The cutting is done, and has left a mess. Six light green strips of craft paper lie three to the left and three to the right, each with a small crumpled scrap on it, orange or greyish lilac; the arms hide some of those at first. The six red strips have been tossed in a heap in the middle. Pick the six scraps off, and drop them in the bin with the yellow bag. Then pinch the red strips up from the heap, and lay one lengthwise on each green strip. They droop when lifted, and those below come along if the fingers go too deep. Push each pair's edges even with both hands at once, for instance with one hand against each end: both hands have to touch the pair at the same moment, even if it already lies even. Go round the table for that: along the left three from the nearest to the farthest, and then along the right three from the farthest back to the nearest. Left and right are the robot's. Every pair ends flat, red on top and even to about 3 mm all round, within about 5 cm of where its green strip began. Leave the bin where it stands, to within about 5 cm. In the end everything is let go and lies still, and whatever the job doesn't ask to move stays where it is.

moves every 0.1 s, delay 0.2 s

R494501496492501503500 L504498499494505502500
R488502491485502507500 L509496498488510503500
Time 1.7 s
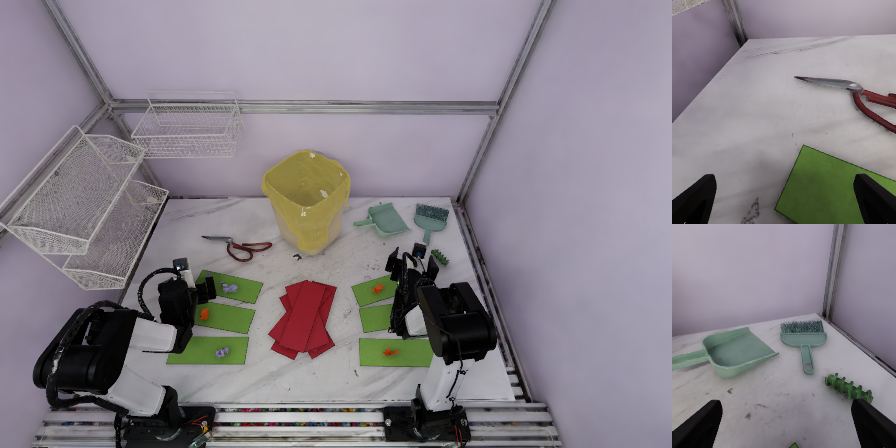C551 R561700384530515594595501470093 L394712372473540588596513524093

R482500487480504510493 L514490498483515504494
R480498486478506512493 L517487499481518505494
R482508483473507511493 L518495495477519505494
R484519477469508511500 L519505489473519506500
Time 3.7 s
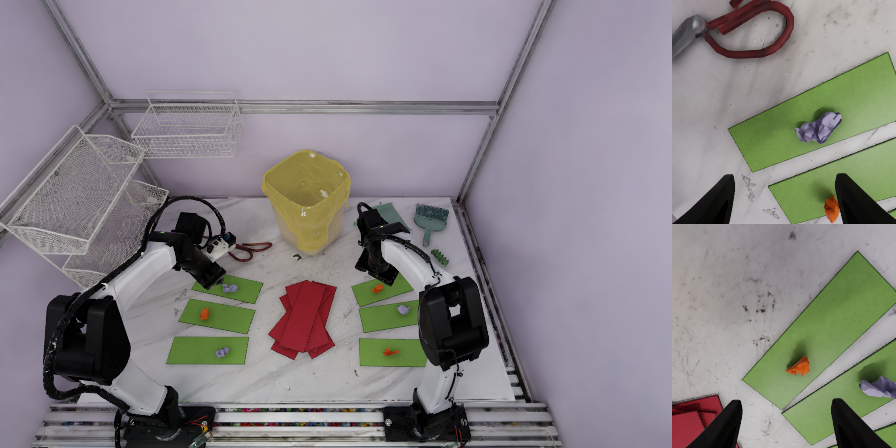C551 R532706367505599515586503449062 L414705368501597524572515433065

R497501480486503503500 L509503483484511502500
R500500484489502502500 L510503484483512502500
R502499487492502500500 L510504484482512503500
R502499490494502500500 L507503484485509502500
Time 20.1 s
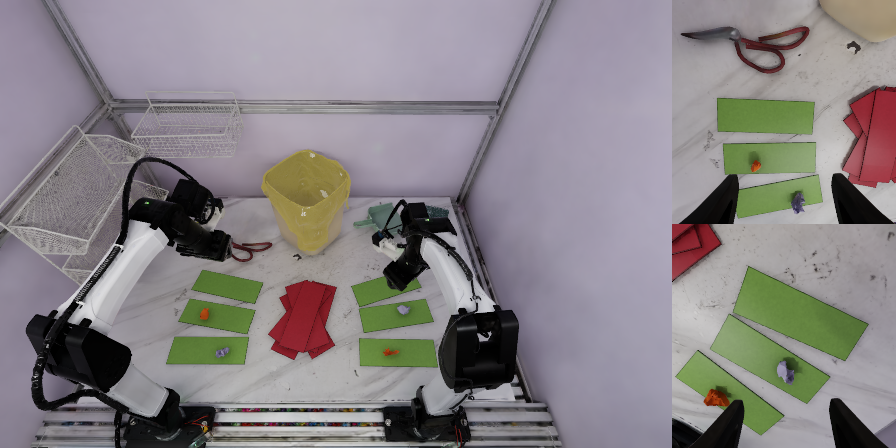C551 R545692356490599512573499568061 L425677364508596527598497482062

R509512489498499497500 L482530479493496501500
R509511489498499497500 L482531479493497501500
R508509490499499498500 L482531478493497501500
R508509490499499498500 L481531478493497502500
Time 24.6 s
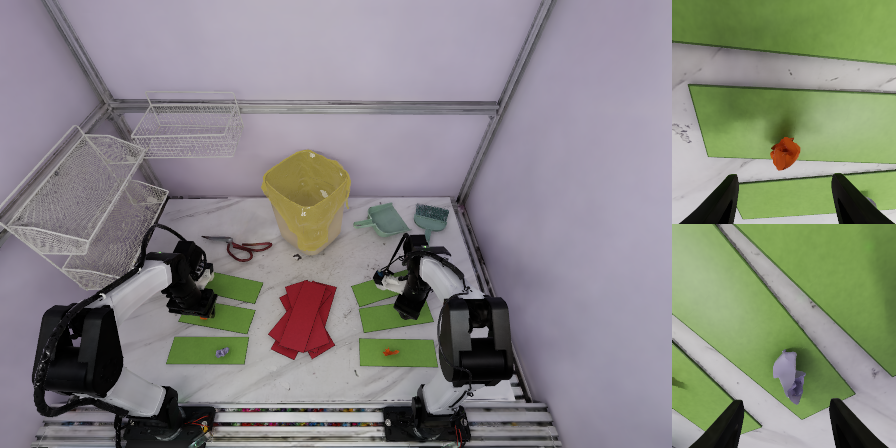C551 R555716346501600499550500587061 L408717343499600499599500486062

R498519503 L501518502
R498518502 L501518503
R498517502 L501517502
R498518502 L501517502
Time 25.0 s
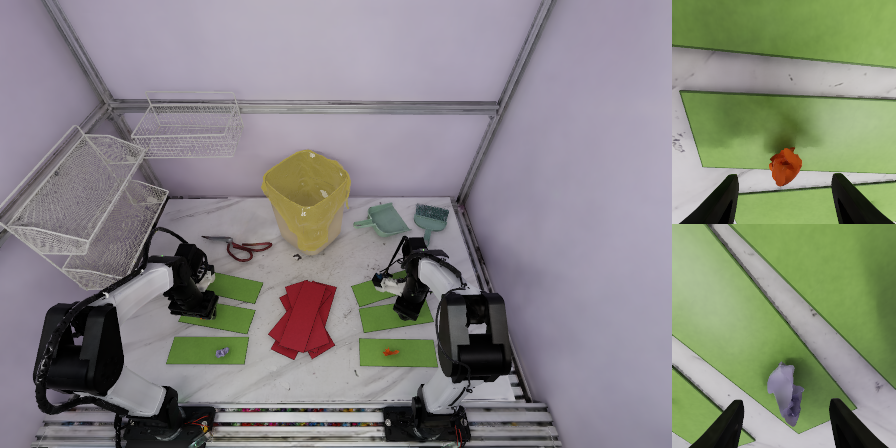C551 R555720347501600500548499588061 L408720343499600500599501486062

R498517501 L501515501
R498514500 L501513501
R498510501 L501510501
R498509501 L501509501
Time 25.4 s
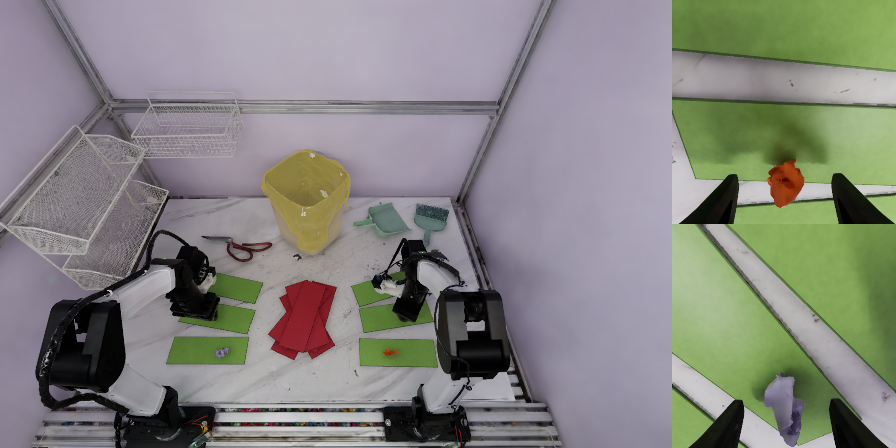C551 R555722347501600500548499588061 L408722343499600500599501486062

R498509500 L501508500
R499507500 L501508499
R499504499 L501507499
R499502499 L500504499
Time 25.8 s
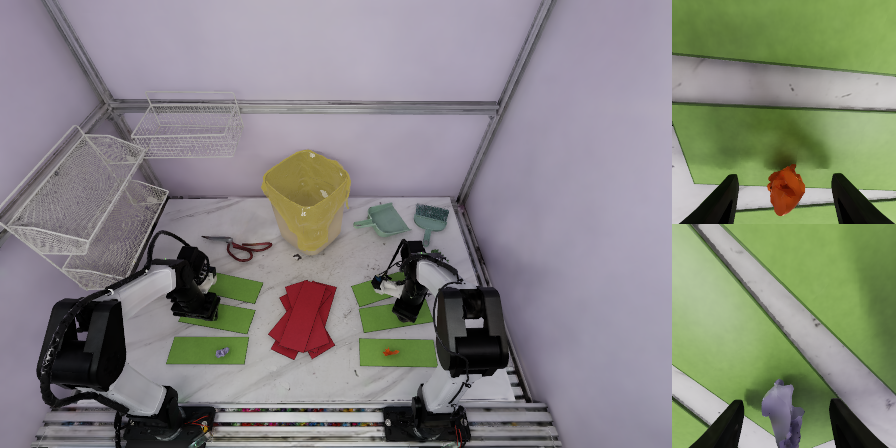C551 R555724348501600500548500588061 L408723344499600500599501486062

R499501499
hold
hold
hold
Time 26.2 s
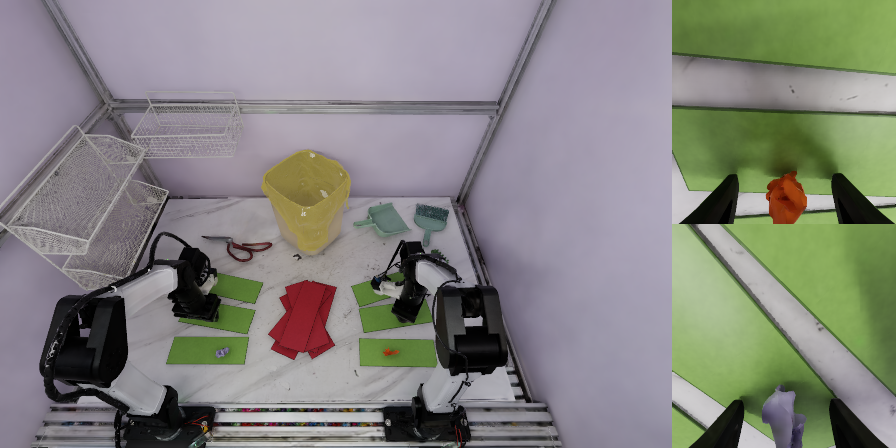C551 R554724348501600500548500588061 L408725344499600499599500485062

R500500500500501501460 L500500500500500500460
R500500500500501501460 L500500500500500500460
R500500500500501501460 L500500500500500500460
R500500500500500500476 L500500500500500500477
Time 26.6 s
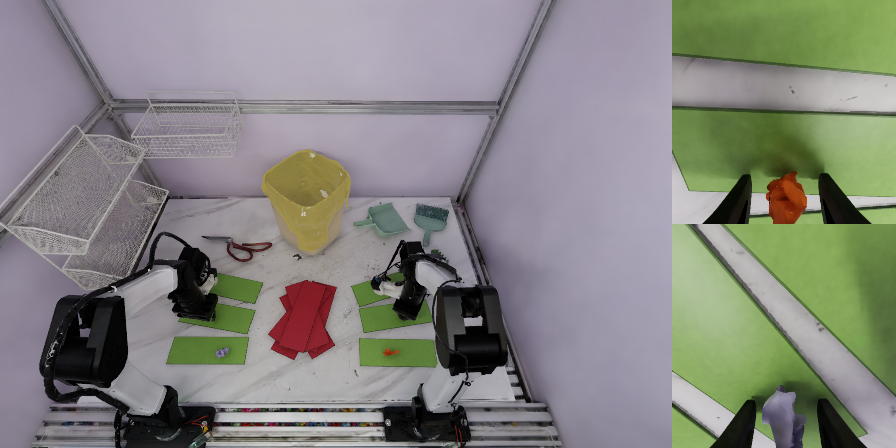C551 R554724348501600499548500588024 L408725344499600499599501485023

R500500500500500500481 L500500500500500499484
R500500500500500500482 L500500500500500500484
R500500500500500500482 L500500500500500500484
hold
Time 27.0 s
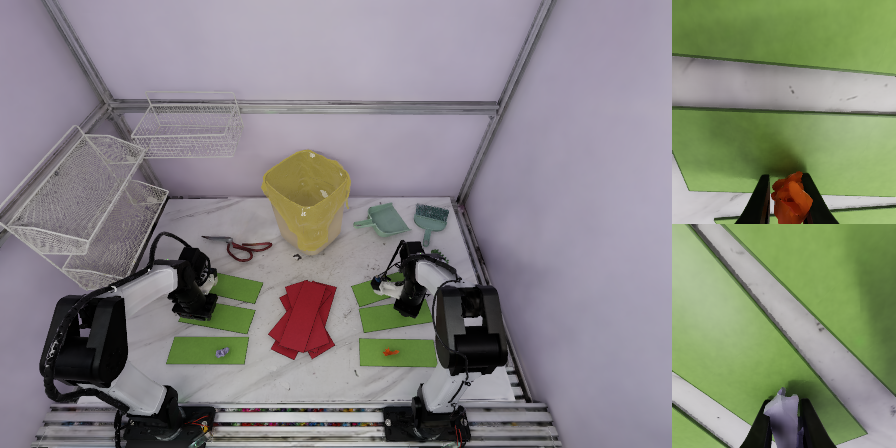C551 R554724348501600499548500588018 L408725344499600499599501485017

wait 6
R500476500 L500476500
R500452500 L501452500
R500453501 L500453501
R500462503 L500464502
R500481496 L500483495
R500491494 L500493493
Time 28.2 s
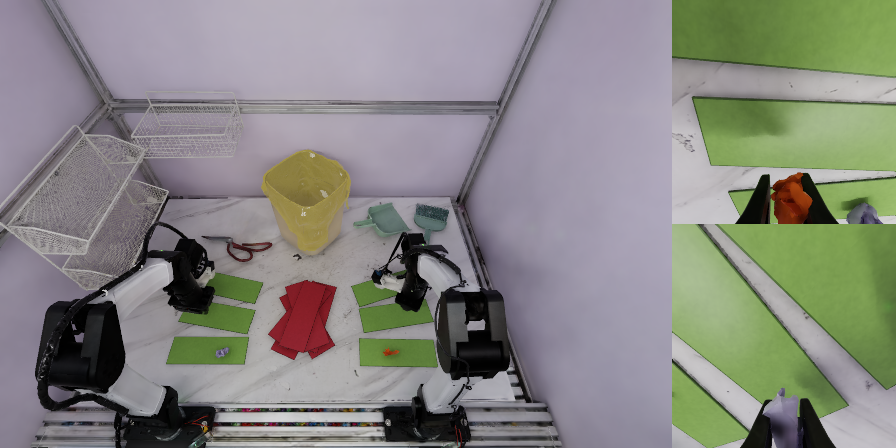C551 R554715349501600501548499588017 L408715346499600501599501485017

R500492498 L500493497
R500492500 L500493500
R500492502 L500493502
R500492503 L500493503
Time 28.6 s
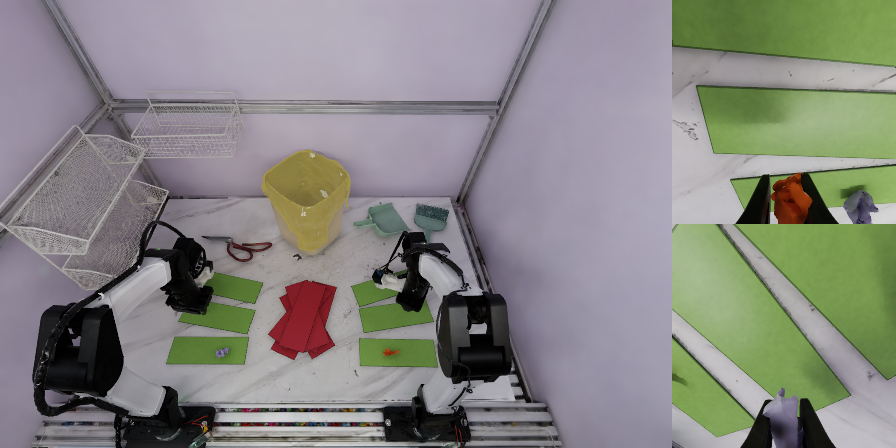C551 R554715347501600497548502588017 L408715343499600497599501485017

R500493504 L500494504
R500496503 L500496503
L500499502
hold
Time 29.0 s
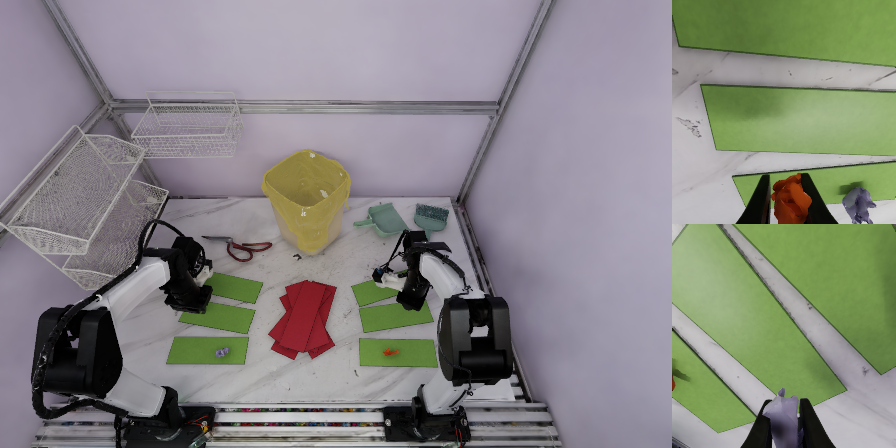C551 R554713347501600499548500588017 L408713344499600499599501485017

hold
R491482510504503504490 L509481511505502498490
R482462519508506508490 L518462521510503496490
R473446528511508512490 L525446530515504495490
R468440528512509514490 L530441531516504494490
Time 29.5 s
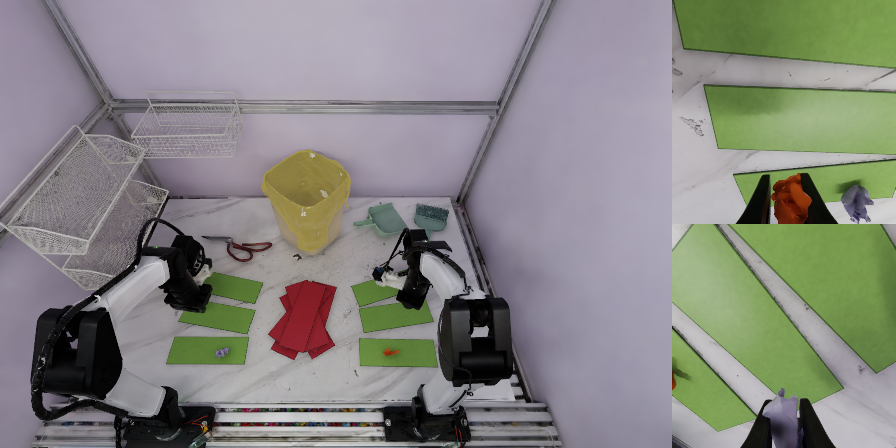C551 R554710349500600501548499588017 L409710345499600501599501484016

R466442523510510515490 L530443528514504494490
R466446520508511515490 L530447526513503494490
R466446521508511515490 L530448527513503493490
R466445524509511516490 L530449528513503493490
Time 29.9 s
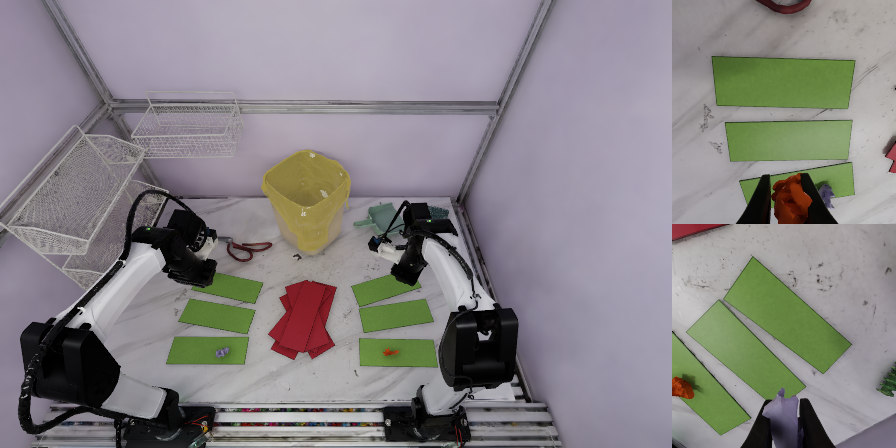C551 R546690360490598517554491584017 L417690357504598521598500479016

R465448527508512516490 L531450531513504493490
R464453530507512517490 L533454534513504494490
R461460535507512517490 L536459538513505494490
R459463538508512518490 L538462542514505494490
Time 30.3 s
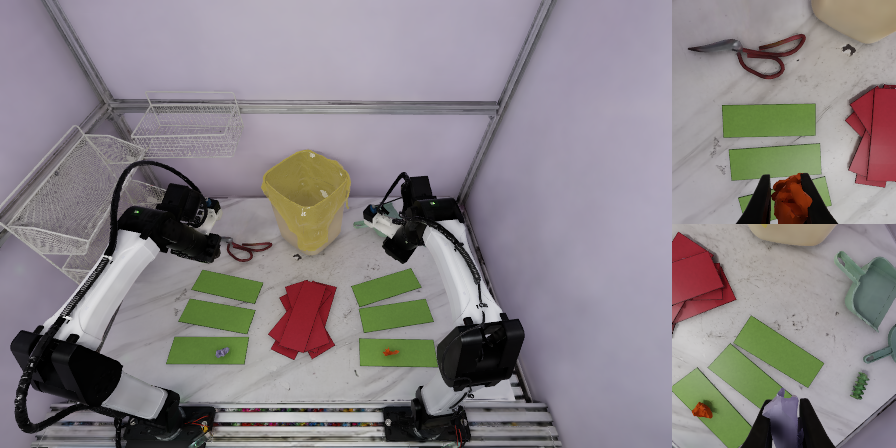C551 R535667369478591535563486576017 L427668367512591540596498474016

R460470538508511516490 L532474537511504494490
R463475538508510515490 L525484531508503495490
R473485532506508512490 L517495522505501496490
R473487534507508512490 L517494522506501497490
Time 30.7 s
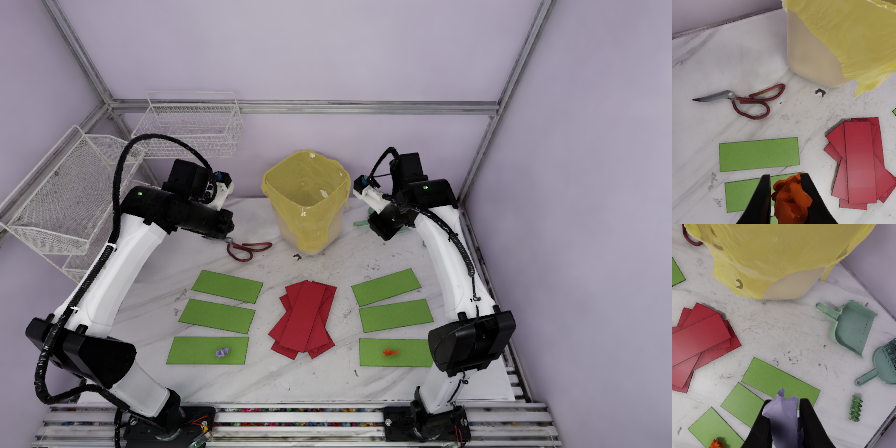C551 R526656377471585543570488570017 L436657376518585549595498469016

R471486536508508512490 L519492523507502496490
R465483542511508513490 L520489526509502496490
R463483546512508513490 L519490527509502496490
R465485548512509513490 L517492526508501496490
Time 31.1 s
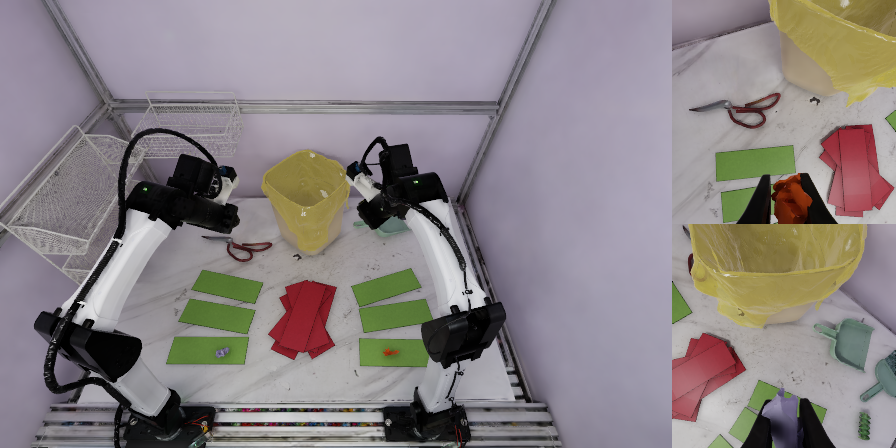C551 R519652383467580549575491566017 L439655379520584551595497468016

R466486549513510513490 L516493526508501497490
R465488550513510512490 L515494524507501497490
R464488550514510512490 L514494522507501497490
R463488552515510513490 L513495521507501497490
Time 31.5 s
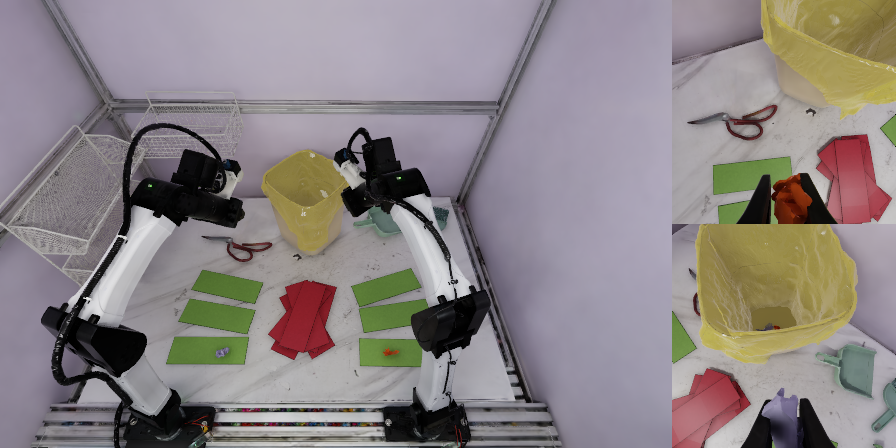C551 R508650393462573557580494560017 L442653382522581554594497467016

R463490552515510513490 L512495520507501497490
R463490552515510513490 L512496519506501497490
R462490552516510514490 L513496520506501498490
R462491551516509514490 L513496520506501498490
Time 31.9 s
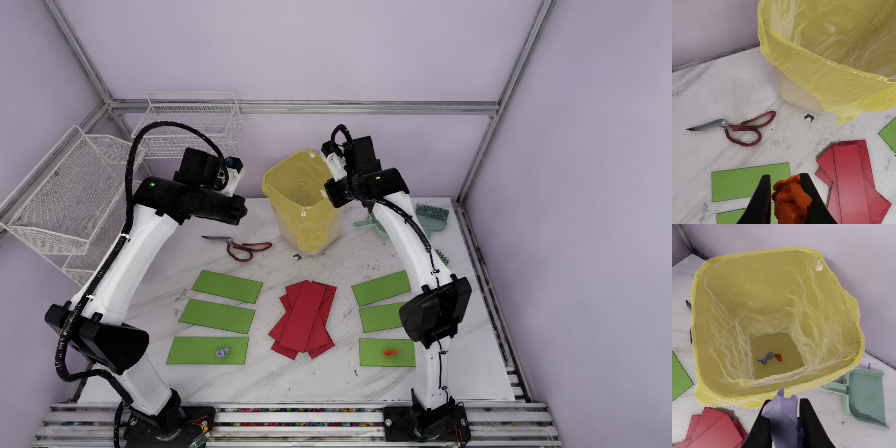C551 R497650404461565565584495554017 L443652384523580556594497466016

R463491550516509514490 L513496520506501498490
R469488545515508513490 L514495521507501497490
R475487538514508512490 L515494524508501497490
R484485528511506510525 L517493526509501497490
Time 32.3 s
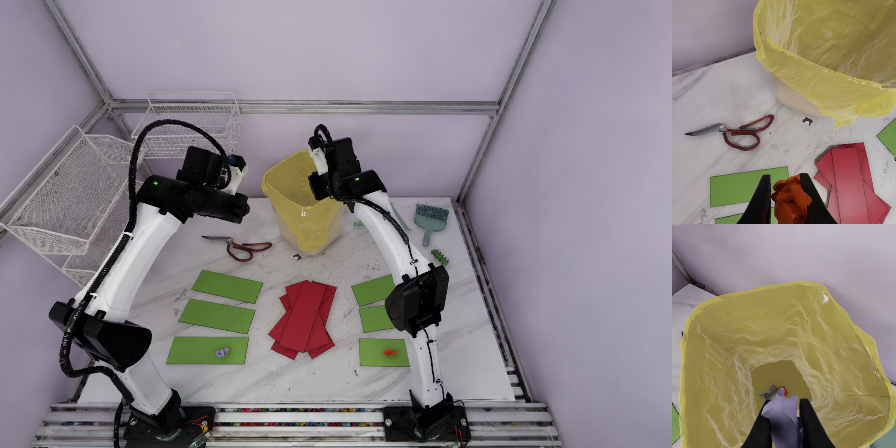C551 R487653415460556572587497550017 L445651385524579557594497465016

R489483521510505508525 L518493527509501496490
R492484517509504507540 L519492528510501496490
R493488514508503506521 L520492529510501496490
R501488501505501503512 L523490533511502496490
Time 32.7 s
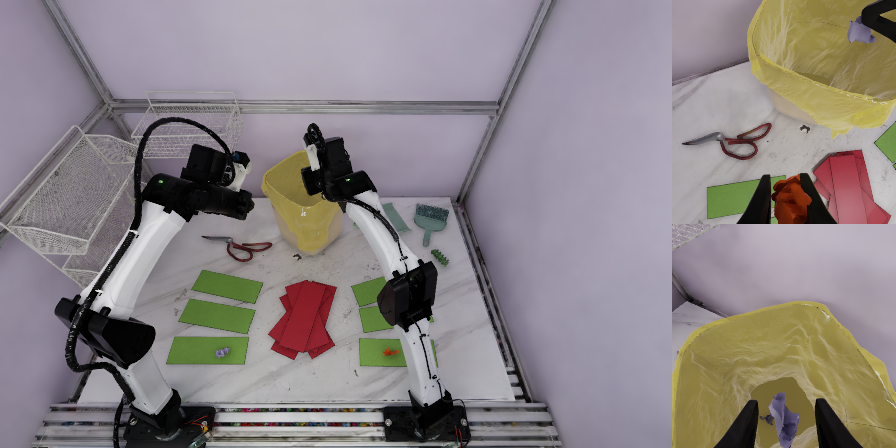C551 R485652419461552576588498547045 L448650388526577559593497464016

R509487489502499500500 L526490536512502496490
R517485476499497498500 L531491542514503495490
R524472466499495497500 L535492545516503495490
R527463461501494497500 L537492548517503494490
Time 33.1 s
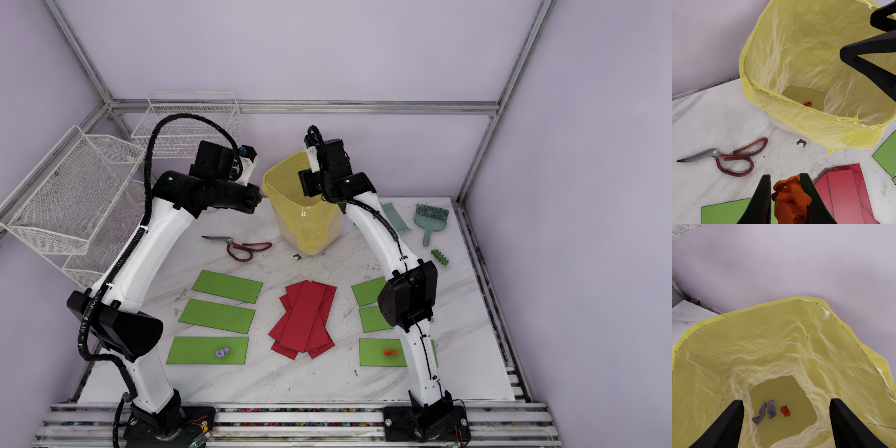C551 R486655418462555574589498546061 L452649394528573563592497462016

R529466460500493496500 L538491550518503494490
R529478460498493494500 L538490551519503494490
R527489462496492493500 L537490550519503494490
R525499461494492492500 L536491548518503494490
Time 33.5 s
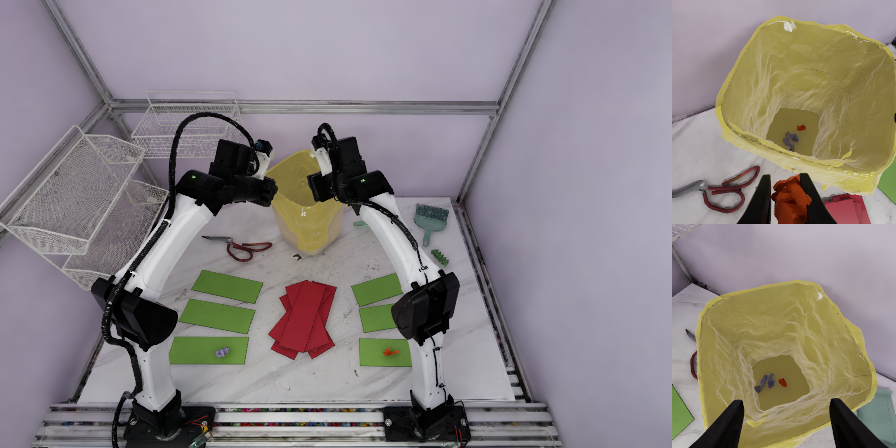C551 R493647406461559571586496551061 L462650403532566568591497459016

R525502460493491492500 L536491545518503494490
R525501459493491492500 L534491543518503495490
R525501458494491492500 L528491535516503496490
R525504458494491492500 L523489529514502496490
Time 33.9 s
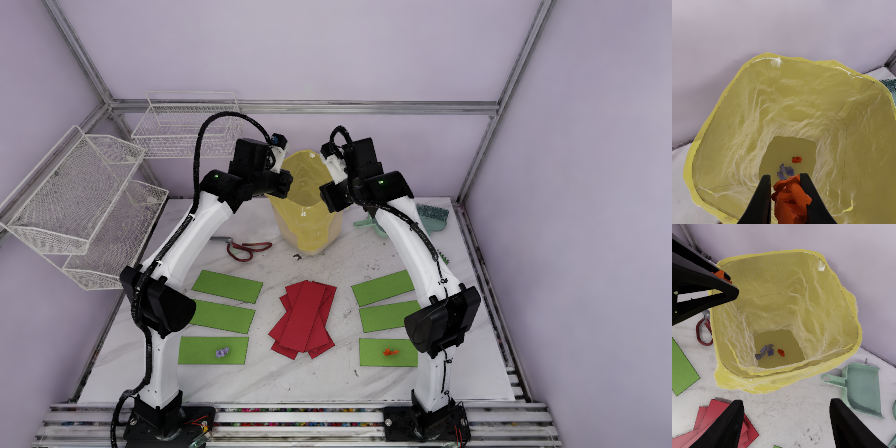C551 R501646394462568563582493557061 L471651414536557573590498457016

R518504469496493495500 L516488521512502497490
R515506473496493495500 L512487516510501497528
R515509474496493495500 L510489513509501498528
R517513470494493494500 L509491512508501498540
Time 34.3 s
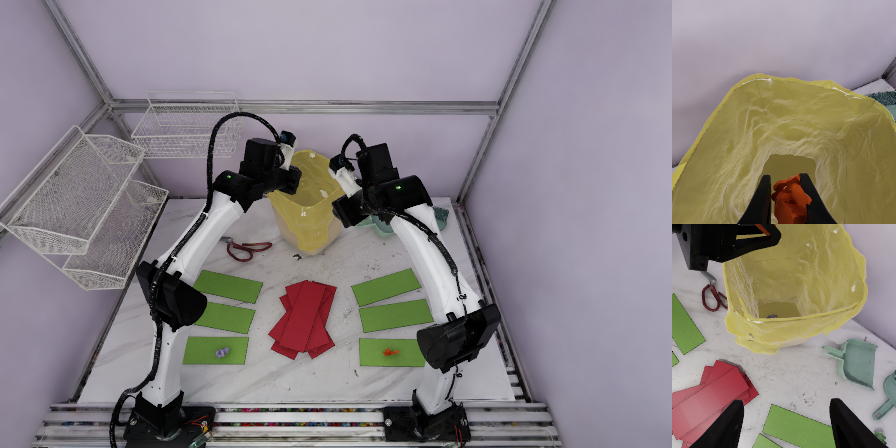C551 R509647381464575555577491563061 L475651420538552576590499456020

R518513468494493494500 L510494512508501498520
R518514466495493494500 L502493500504502500511
R518519464494492494500 L494491487501502501500
R514515473496493495500 L491494485
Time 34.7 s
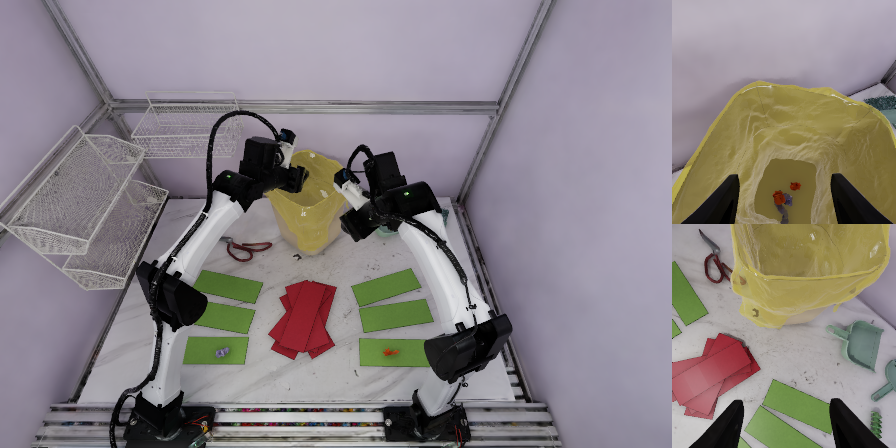C551 R514652372467582547573490568061 L476650421539549578590499456061

R512515478496494496500 L483484474498501502500
R510517480496494496500 L478469466499501502500
R512521476495494495500 L473465459497502502500
R512522476495494495500 L472469454496502503500
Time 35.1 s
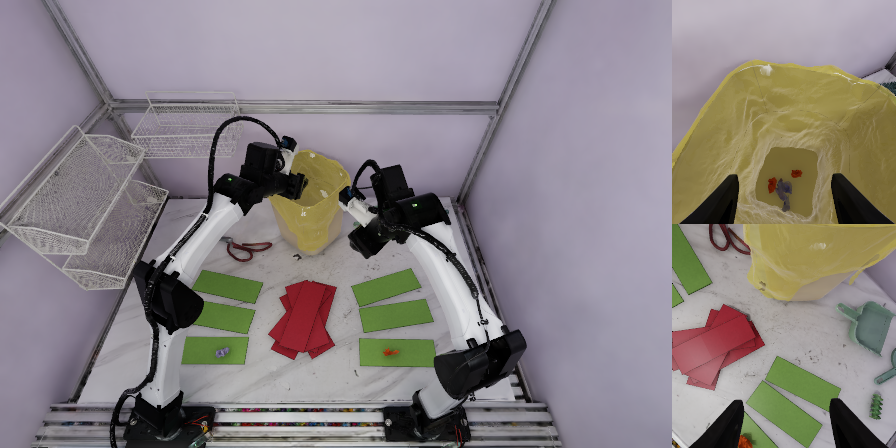C551 R518656364470586541569490572061 L474655417537556574589501455061

R512522477496494495500 L470479454493502504500
R512522478496494496500 L470490454491502505500
R512523479496495495500 L471498454489502505500
R511523481497495495500 L472503453489503505500
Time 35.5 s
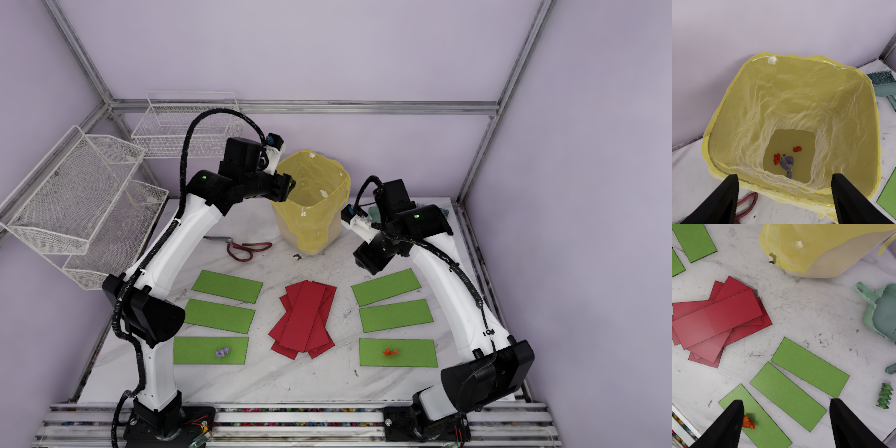C551 R522664355473591533564491577061 L466645404535561571589502454061

R511524482497495495500 L472502453489503505500
R511524483497496495500 L473503452489503505500
R510523484497496495500 L474505452489502505500
R509522486498496495500 L475509452489502505500
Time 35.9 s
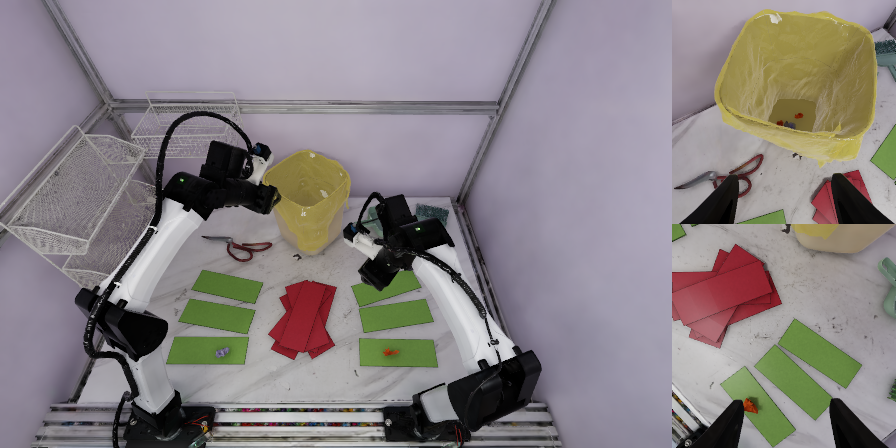C551 R525671348476594526560493580061 L457647391532570563588503452061

R509521487498496496500 L476514452489502505500
R509521487498496496500 L477516454489502505500
R509521487498496496500 L478518455489502505500
R508521487498496496500 L480520457489502505500
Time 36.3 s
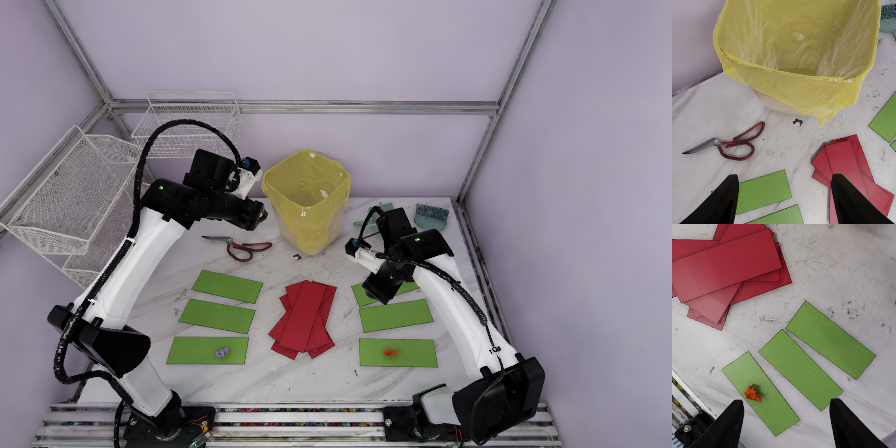C551 R528677342480596521557494582061 L450651378528579555587503451061

R508521488498496496500 L480523457489502505500
R508520488499496496500 L481525458489502505500
R508520489499496496500 L482527460489502505500
R508520488498496496500 L483529461490502505500
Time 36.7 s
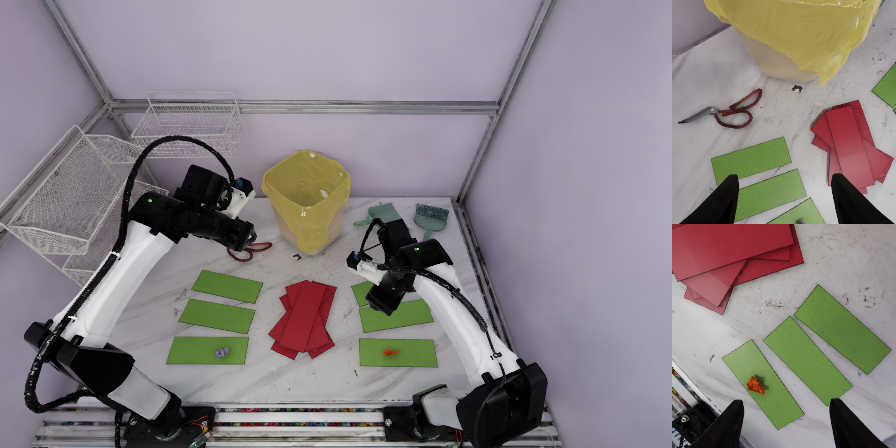C551 R530682338483597517554495584061 L445656368524585547586503450061

R507519489498496496500 L484531462490501505500
R507519489498497496500 L485532463490501505500
R507519488498497496500 L486532465491501505500
R506518488498496496500 L486533466491501505500
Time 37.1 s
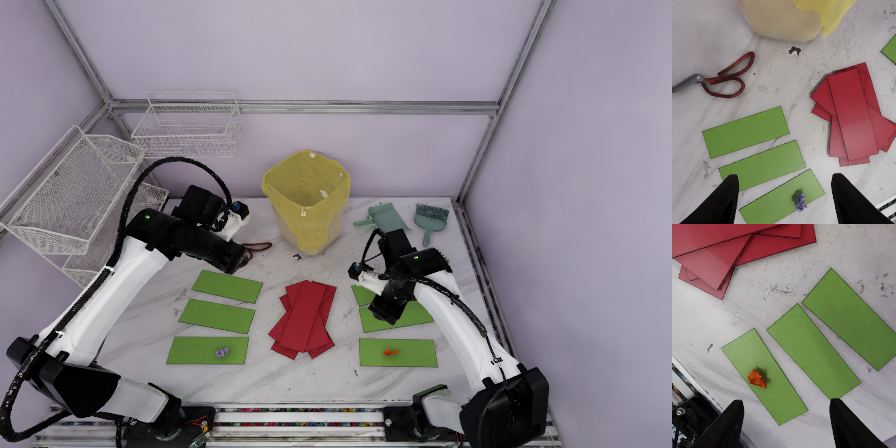C551 R532688334486598514551495586061 L440667356519591536585502448061

R505517488498496496500 L487534466491501505500
R505517489498496496500 L488534467491501505500
R506517489497497496500 L489534468492501505500
R506517489497497497500 L489534469492501505500
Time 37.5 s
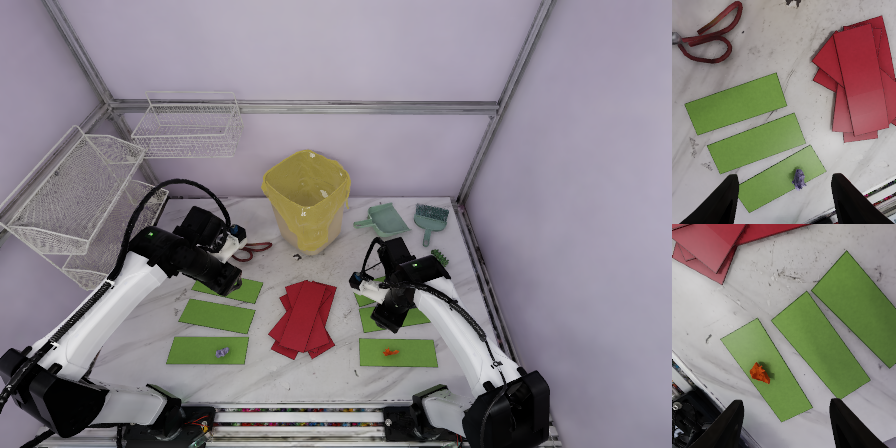C551 R534692330489599511549496587061 L436678345514596525585502447061

R505516489497497497500 L489534469492501504500
R505516489498497497500 L489533469492500504500
R505515490498497497500 L489534468492500505500
R505515490498497497500 L489535468492501505500
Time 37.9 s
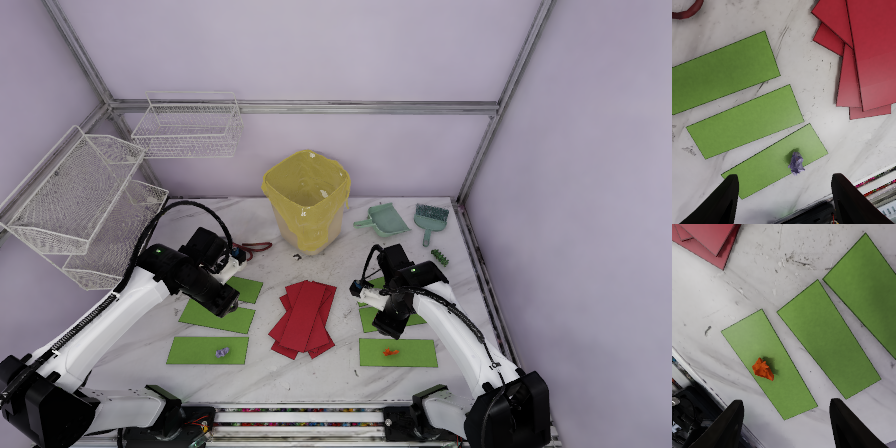C551 R535695328491599508548497588061 L433688337510598517584501445061

R505514490498497497500 L489534469492500505500
R504512492498497498500 L491524477494499504500
R506516488497496497500 L492520480495499503500
R507520485496496496500 L492519481495498503500
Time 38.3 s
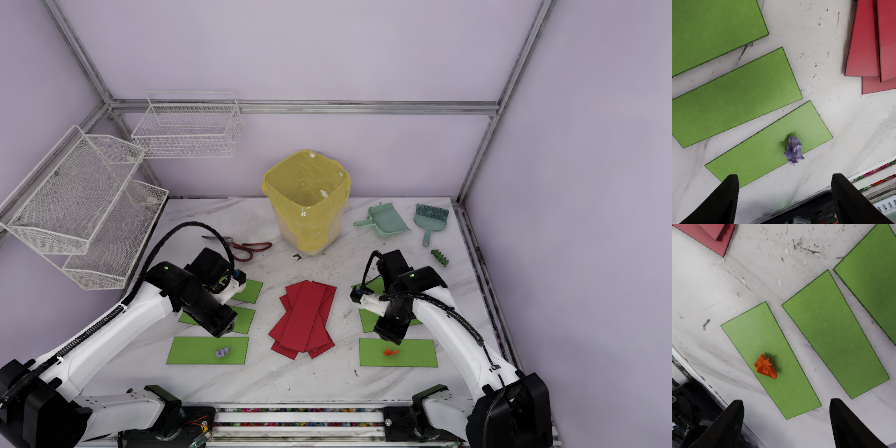C551 R536698326493600507546497589061 L430698328505599509582501443061

R508522482495496495500 L491520479494498503500
R507520484496496495500 L492519480494498503500
R506517487497497496500 L493515482495498503500
R506515489498497497500 L493513484496498502500
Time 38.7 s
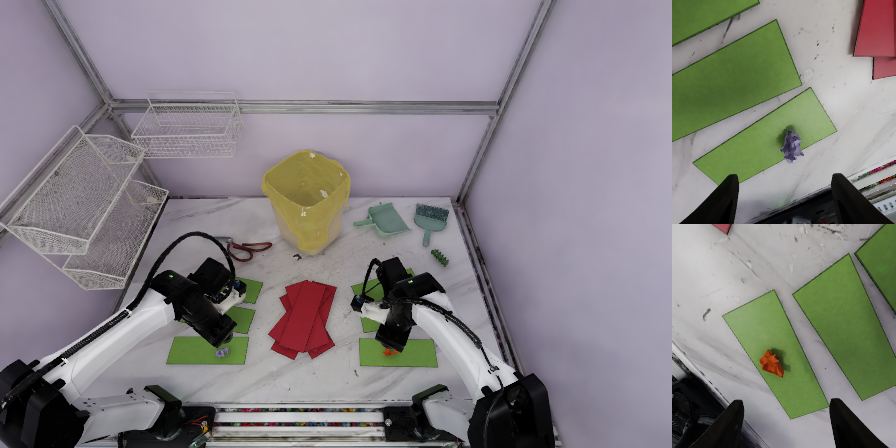C551 R538703322496600503543499590061 L429704324503600505582501443061

R506513490498497497500 L493512484496498502500
R506513490497497497500 L493511485496498502500
R505513490497497497500 L493511485496498503500
R505513489497497497500 L493511484495498503500
